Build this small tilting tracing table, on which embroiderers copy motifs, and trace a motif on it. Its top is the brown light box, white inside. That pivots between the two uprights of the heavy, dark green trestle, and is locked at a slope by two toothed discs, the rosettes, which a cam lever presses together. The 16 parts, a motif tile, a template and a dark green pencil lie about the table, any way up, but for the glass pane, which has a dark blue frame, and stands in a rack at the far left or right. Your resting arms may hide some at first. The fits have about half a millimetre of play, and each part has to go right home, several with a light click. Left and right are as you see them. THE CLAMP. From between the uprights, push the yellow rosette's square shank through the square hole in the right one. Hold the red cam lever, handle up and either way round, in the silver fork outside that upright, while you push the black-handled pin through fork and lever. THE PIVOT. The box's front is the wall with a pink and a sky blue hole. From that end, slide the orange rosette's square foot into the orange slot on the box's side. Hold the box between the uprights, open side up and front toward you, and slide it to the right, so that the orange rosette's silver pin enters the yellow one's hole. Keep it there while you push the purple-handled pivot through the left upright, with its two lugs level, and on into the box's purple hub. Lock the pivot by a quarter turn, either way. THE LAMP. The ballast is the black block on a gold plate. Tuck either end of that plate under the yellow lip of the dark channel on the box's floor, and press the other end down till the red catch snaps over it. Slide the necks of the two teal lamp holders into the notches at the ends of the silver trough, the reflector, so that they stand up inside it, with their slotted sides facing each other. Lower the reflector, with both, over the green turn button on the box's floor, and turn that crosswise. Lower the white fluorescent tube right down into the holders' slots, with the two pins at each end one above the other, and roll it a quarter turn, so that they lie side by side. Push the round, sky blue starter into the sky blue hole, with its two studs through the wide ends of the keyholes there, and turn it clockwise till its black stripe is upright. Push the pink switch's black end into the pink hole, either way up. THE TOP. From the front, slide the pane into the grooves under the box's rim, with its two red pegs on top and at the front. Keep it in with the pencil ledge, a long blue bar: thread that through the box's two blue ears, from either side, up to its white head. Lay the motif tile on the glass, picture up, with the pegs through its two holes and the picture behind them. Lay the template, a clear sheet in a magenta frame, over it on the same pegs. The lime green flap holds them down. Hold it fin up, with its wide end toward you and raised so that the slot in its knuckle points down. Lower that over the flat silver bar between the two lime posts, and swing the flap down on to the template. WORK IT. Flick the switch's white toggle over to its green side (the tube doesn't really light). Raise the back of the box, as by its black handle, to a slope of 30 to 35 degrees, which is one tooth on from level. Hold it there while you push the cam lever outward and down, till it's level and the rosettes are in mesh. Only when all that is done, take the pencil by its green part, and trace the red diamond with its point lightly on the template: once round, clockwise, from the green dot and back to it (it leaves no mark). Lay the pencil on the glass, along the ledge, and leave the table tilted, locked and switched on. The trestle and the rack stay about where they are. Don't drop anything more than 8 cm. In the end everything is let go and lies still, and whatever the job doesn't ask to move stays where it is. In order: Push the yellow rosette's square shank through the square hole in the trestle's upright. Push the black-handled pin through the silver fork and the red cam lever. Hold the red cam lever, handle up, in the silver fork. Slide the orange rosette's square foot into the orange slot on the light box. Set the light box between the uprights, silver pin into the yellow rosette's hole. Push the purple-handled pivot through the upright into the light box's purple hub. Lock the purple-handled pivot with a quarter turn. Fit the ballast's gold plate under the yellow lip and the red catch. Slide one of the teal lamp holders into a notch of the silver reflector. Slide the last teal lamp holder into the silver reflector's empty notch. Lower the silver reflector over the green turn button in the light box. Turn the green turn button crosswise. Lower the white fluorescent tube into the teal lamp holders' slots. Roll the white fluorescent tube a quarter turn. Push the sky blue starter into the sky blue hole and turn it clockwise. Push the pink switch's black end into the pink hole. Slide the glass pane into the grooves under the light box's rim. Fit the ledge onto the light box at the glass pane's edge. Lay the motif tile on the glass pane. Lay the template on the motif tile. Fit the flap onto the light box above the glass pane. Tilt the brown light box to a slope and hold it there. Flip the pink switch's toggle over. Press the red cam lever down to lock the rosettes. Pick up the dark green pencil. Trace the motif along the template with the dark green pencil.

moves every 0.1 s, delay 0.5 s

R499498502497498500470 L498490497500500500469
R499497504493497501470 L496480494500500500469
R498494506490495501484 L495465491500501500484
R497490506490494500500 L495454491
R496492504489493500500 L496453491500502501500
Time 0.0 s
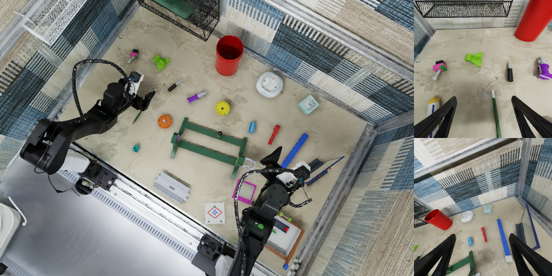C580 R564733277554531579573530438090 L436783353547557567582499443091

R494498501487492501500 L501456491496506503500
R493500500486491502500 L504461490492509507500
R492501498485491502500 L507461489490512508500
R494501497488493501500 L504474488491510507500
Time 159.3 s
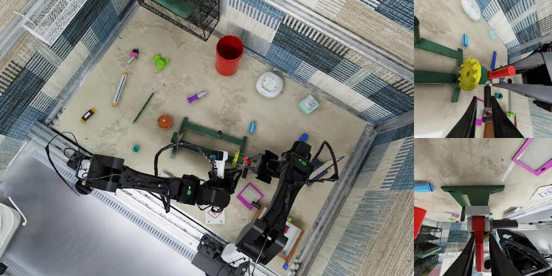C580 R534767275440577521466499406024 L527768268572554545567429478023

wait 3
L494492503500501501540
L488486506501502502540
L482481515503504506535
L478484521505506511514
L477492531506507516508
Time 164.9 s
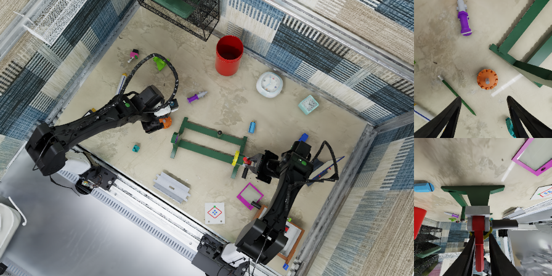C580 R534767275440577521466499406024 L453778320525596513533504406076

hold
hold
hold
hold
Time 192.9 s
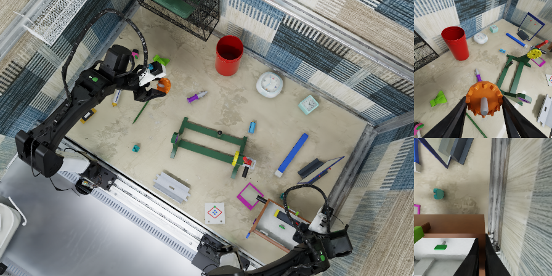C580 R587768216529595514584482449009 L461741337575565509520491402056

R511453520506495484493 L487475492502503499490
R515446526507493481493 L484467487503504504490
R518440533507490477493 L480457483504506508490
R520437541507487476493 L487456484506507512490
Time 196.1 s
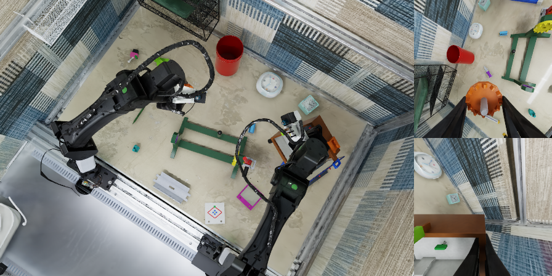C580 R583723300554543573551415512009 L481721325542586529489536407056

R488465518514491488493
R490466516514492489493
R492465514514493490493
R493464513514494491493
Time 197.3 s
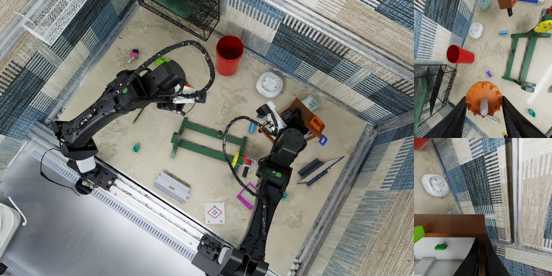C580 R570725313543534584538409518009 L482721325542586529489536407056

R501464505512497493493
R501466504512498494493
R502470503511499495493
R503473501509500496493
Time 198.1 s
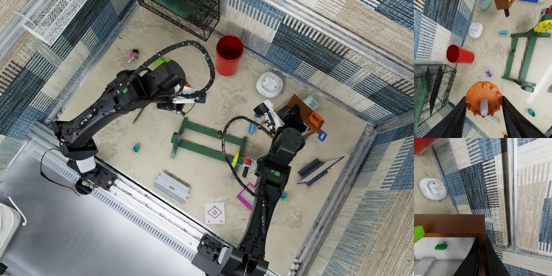C580 R568722315540529587534407515009 L481721325541586529489536407056

R500491498
R500493497
R501494498
R501496498
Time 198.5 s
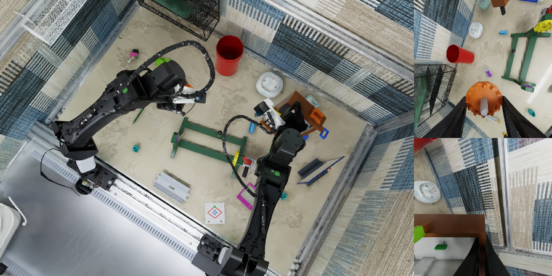C580 R568719316540524588532406511009 L481721325541586529489536407056

R501498499
hold
hold
R487502507501496498493
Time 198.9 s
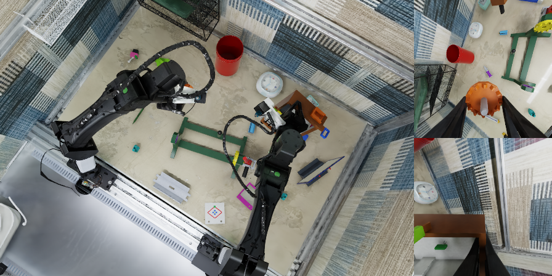C580 R568718316540522589531406509009 L481721325541586529489536407056

R474504514502492495493
R464508520502489492493
R466511518501489493493
R465519517500489493493
R465523516500489493493
R459526518500487492493
R464524516499488493493
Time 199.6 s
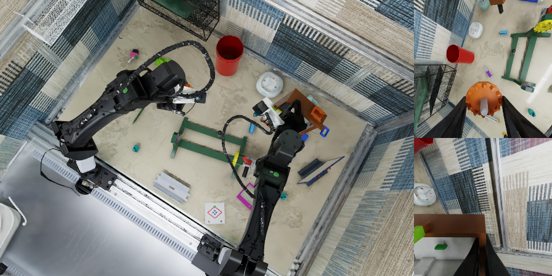C580 R564715318538517591528404507009 L481721325541586529489536407056

R463524514500488493493
R462527513500488492493
R455532513500486491493
R462530512499488493493
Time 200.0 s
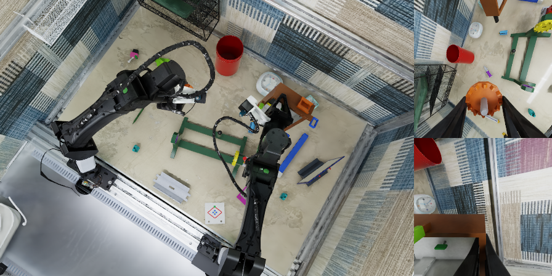C580 R553716322529513595521402507009 L481721325541586529489536407056

R461529510500488493493
R461529509501488492493
R455534508501487491493
R462533508499488492493
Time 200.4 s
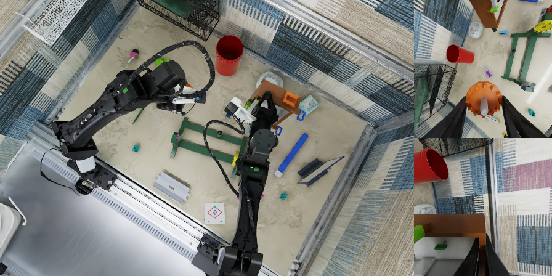C580 R542718325519508598513401505009 L481721325541586529489536407056

R461533506499488492493
R460532503500488492493
R453534501501487491493
R460533502500488492493
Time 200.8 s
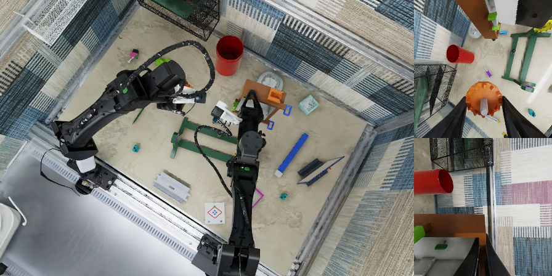C580 R532719326511503599507400502009 L481721325541586529489536407056

R460532500501488492493
R461532497502488491493
R456534494503487491493
R450535492503486490493
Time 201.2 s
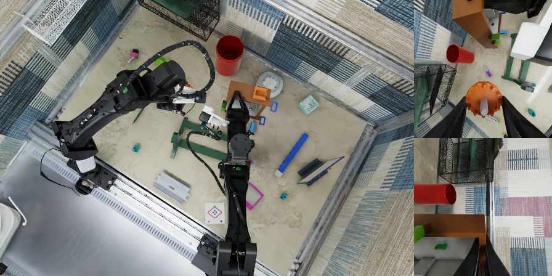C580 R521722326500499600501400499009 L481721325541586529489536407056

R449534490504485490493
R462529492503489492493
R465527490504489492493
R464527488504489491493
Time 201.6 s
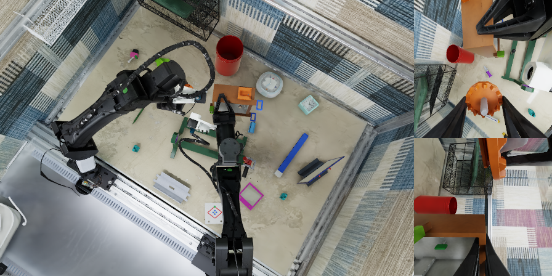C580 R507725324487494599495400493009 L481721325541586529489536407056

R460529484505488491493
R457532482505486490493
R458532480505486491493
R461531478506486491493
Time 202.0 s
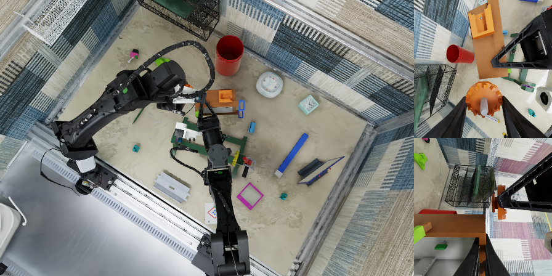C580 R495728321476490597490401488009 L481721325541586529489536407056

R466529479508486491493
R470529480509485492493
R476528492508486493493
R479527501507487494493
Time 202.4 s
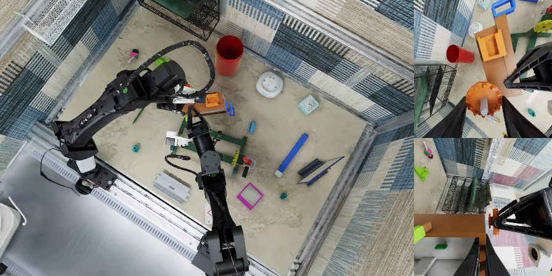C580 R485730317465485592487403479009 L481721325541586529489536407056

R477521509504491495493
R476512514503495496493
R476505513502498497493
R475507511
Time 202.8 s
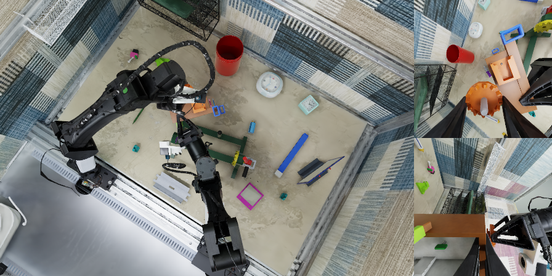C580 R475735311451478584486406468009 L481721325541586529489536407056

R479516512497501497493
R485518509498501497493
R487517508498501497493
R489517507498501496493
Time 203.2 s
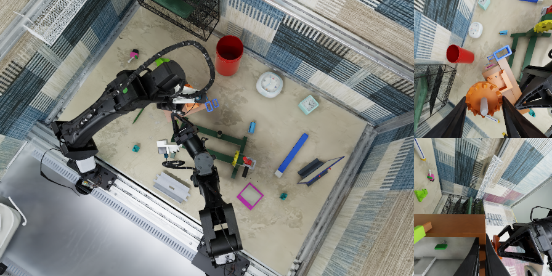C580 R470736314445476580487408463009 L481721325541586529489536407056

R488517508497501496493
R487517508497501496493
R486517508497501496493
R486517507498501496493
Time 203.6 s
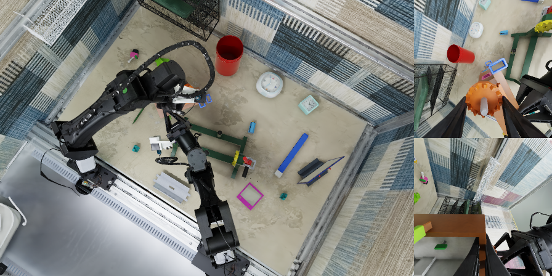C580 R464735317445475579487408463009 L481721325541586529490537408056

R488518506498501496493
R491518504498500497493
R493518504498500497493
R494518503498500497493
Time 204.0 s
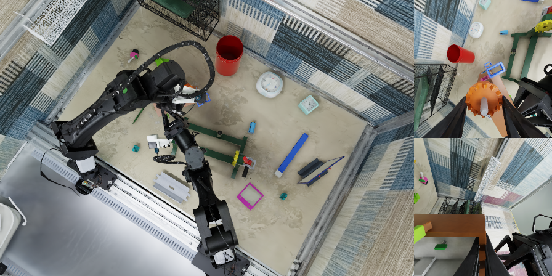C580 R463734318445476580487408464009 L481721325541586530490537408056

R494518503498500497493
R494518503498500497493
R495517502498500497493
R497512502
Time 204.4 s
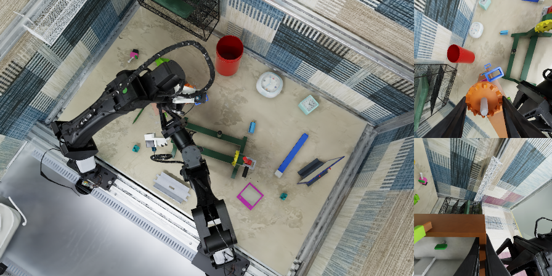C580 R461734319446477581487408464009 L481721325541586530490537408056

R500505501
hold
hold
hold
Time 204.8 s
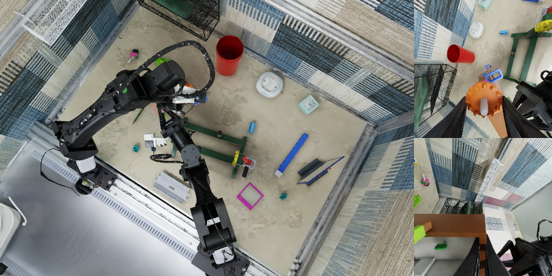C580 R459738319445479581485407465009 L481721325541586530490537408056

hold
hold
hold
hold
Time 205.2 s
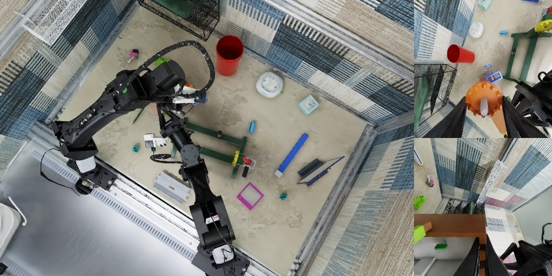C580 R459739320445480581484407466009 L481721325541586530490537408056

hold
L501503502
L502506503
L503507505500500499490
L503502505
L503498504501500496490
L501496504501499496490
R499499499 L499496504501499497490
R499497498 L498494503501499497490
